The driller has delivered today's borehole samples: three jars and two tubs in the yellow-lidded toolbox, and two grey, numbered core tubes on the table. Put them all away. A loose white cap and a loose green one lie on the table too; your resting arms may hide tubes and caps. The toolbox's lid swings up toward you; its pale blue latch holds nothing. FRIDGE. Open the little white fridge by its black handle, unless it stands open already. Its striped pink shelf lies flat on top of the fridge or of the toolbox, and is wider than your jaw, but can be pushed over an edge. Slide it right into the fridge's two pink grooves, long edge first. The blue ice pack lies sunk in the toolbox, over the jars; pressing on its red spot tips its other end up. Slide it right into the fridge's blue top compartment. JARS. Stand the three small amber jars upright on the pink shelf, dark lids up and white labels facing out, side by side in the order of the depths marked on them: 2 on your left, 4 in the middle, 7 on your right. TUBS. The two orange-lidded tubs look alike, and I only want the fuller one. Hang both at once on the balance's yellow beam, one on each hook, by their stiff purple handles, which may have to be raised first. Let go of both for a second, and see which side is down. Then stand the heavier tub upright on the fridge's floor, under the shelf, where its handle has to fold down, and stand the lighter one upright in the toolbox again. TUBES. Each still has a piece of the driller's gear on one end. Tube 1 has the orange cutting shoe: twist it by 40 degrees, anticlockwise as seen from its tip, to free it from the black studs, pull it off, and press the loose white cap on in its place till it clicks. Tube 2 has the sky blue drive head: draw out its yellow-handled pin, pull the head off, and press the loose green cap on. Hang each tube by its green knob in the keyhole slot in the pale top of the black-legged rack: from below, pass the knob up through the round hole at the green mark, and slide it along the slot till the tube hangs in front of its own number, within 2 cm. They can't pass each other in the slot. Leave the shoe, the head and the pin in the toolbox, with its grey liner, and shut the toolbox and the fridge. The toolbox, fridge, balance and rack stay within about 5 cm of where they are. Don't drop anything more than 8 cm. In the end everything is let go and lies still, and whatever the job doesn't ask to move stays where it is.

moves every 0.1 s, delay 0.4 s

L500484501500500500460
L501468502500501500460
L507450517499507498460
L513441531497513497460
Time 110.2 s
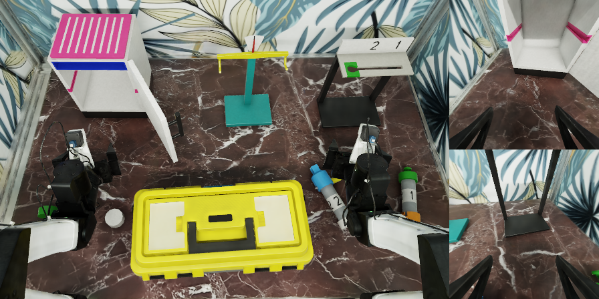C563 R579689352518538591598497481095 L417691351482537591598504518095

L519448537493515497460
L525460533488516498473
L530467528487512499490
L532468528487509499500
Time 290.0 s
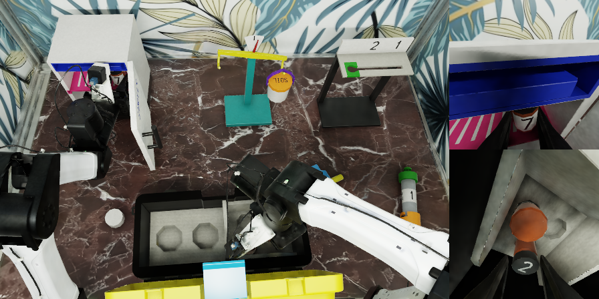C563 R526687298501600499444501583048 L434672393513505599599501487037

L501504499
L501504499
R499500501500500500480 L501504499498500500514
R499500501500500500480 L501504499498500500510
R500500500500500500489 L500504499498500500506
R500500500500500500493 L497504500
R500500500500500500494 L497504500
R500500500500500500493 L498504500
L498504500
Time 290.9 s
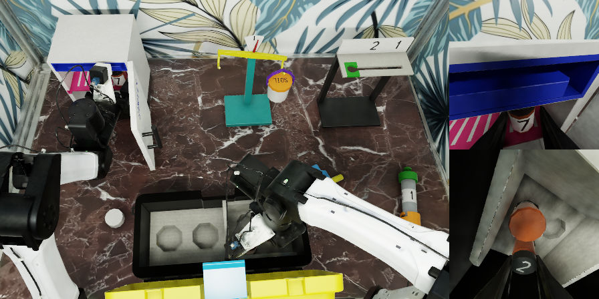C563 R526687298501600500444501583035 L435672393514505599599501486047

L499504499
L499503499
R501490500503501503490 L497502487498499500500
R502481501506501507490 L495502475497499500500
R504466503510502511504 L494501463496499501500
R505455504514503515500 L492497459497499501500
R504464504511503512500 L493492471
R504461509512504512490 L491469470502499507500
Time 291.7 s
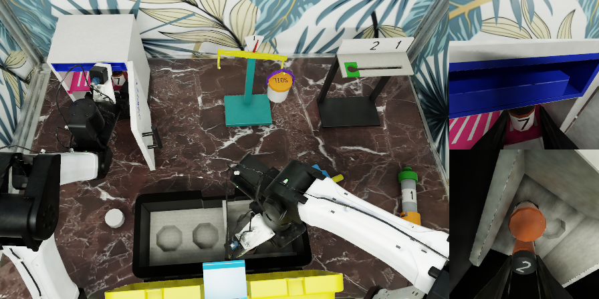C563 R526687298500600500444500583035 L435673391514507599599501486046

R504457514513505513490 L490437468508501514500
R504464512511505511504 L491429476513501513500
R499467507507506510500 L494430480514502514500
R493475503501507509500 L497448480510502515500
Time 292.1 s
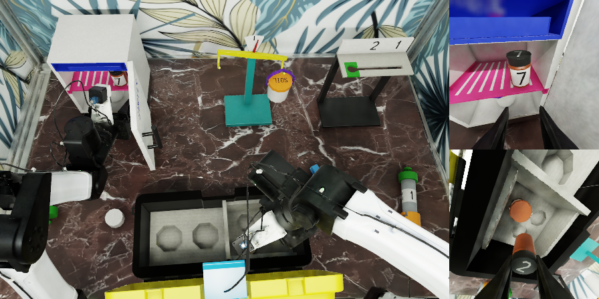C563 R526675299487598512447483583035 L434681379514522597599500486046

R489477502498510510490 L497453475507503518500
R490482501497509509490 L498451479510502515500
R489486497495510509504 L502449479512502515500
R486488495492511509500 L507453477512503515500
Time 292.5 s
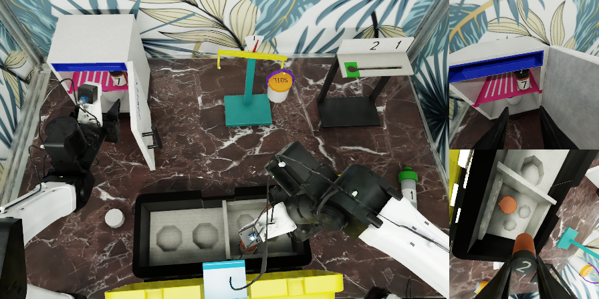C563 R527665302479595522453470583035 L432667370513521597598511485046

R483487494491512510500 L510450472513503517500
R485488495492510509490 L509452477514502514500
R484488493492510509490 L510452477515502514500
R482487491491510510504 L512456476514501514500
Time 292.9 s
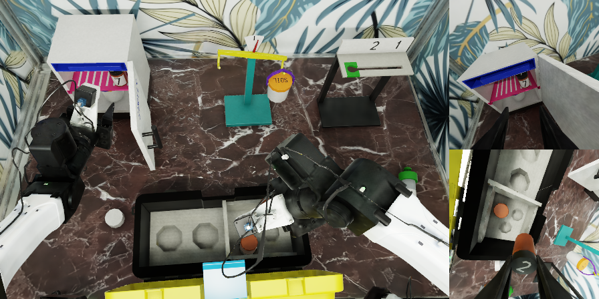C563 R524660303474594523462468587035 L432659363513524596595524481046

R479485491490511511500 L516453471515502515500
R483487492491509510500 L511454477516501512500
R483487493491510510490 L509454477516500512500
R482487493491510510490 L510455476516499512500
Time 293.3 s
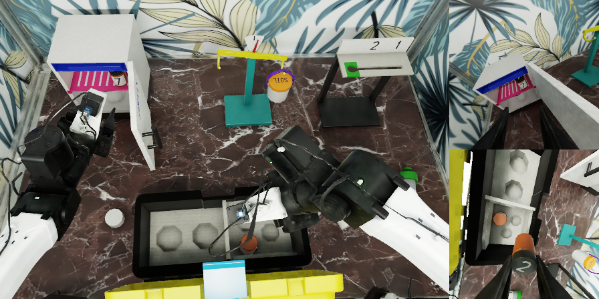C563 R521657303470593520474472592035 L437651355515522596590537478046

R479485494490511511504 L514451471517501513500
R482487495492509510500 L509451477517500510500
R482487496491509510500 L506450477517499510500
R481486497491509511490 L508448476517499510500
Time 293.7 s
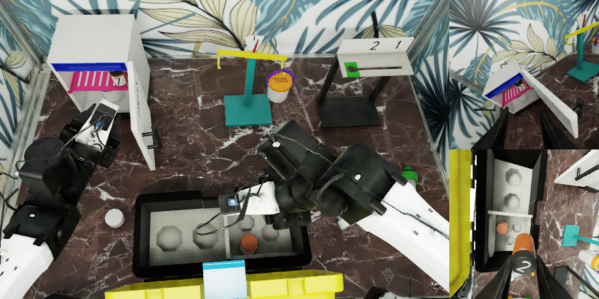C563 R517654302466593516485478596035 L443644346517519597584549476046

R479484498490510512490 L513440471519500511500
R482486498492508510504 L507439476519499507500
R482485499491509511500 L504441475519497506500
R481484501491509511500 L504446472519496506500
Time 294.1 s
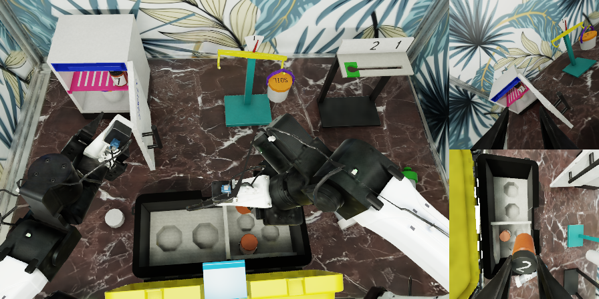C563 R513651302461591513496484599035 L449639338519518597575561474046

R480483503490510512490 L507445466520497507500
R483485502492509511490 L501446473519496503500
R483485503492509511504 L496445473519494501500
R482484506491510512500 L496447470519494501500
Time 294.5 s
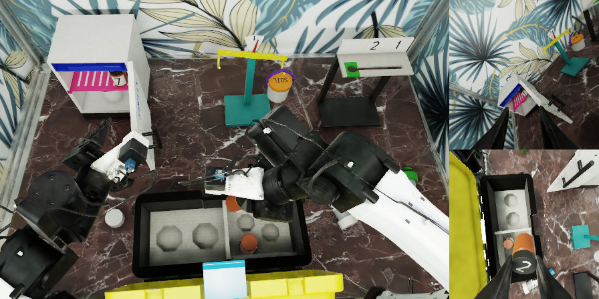C563 R508648303456589510506492599035 L455632330522513597565572475046

R479481510491511514500 L501447463519495501500
R482483509493509512490 L494450471518494498500
R479480512491511514490 L493448482518492496500
R475476515489513517504 L494446488518491495500
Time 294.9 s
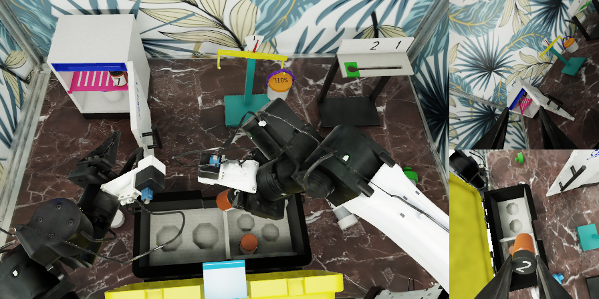C563 R505646303451587507514500599035 L461626320525507597554582480046

R471473519487516520500 L495452492515493492500
R470472519486517521500 L492459495511495490500
R469470519486517521490 L485463498509495487500
R468468519486517521490 L484465498507496485500
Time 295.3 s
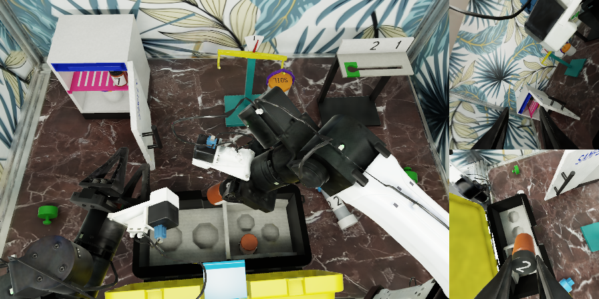C563 R501643306445584505524510596035 L466620310527499596544589489046

R468466519486517521504 L486467498507497485500
R469464519485517522500 L486468498506497485500
R469461517485517522500 L489470498506498486500
R470458516484517522490 L491475498505499487500
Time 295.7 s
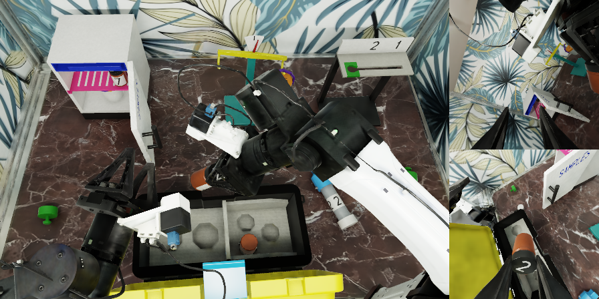C563 R494638311435576504538528588035 L469617309526495596539592494046

R470454513484517521490 L494482498504500490500
R470451510483516521504 L496488499503500493500
R472451506484514520500 L499493500501500496500
R474455502485511518500 L500497500
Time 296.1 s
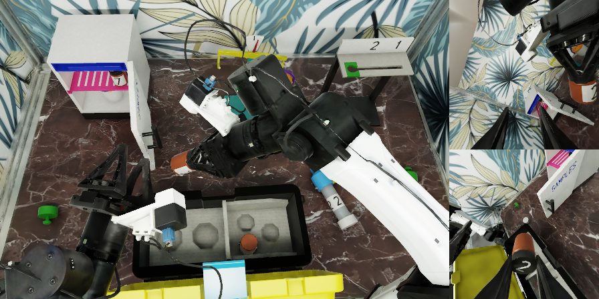C563 R486632316426567506548546574035 L467613309523491597544590498046

R476460498487509516490
R482470498492505513490 L501503500
R485473498494504511504 L502503500
R486474500495504510500 L502503500
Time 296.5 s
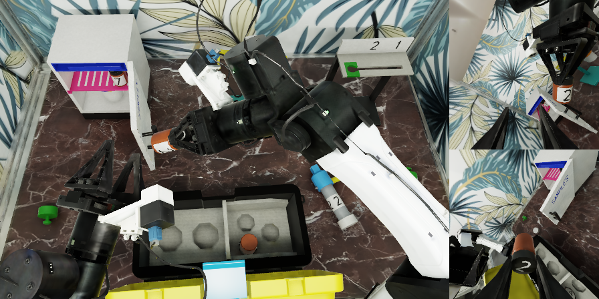C563 R480621320418557510552565556035 L464608308521486597551586501046

R486473500497503511500 L502503500
R487475498497503510490 L502503500
R488477499498502509490 L502503500
R488475499499502509504 L501503500
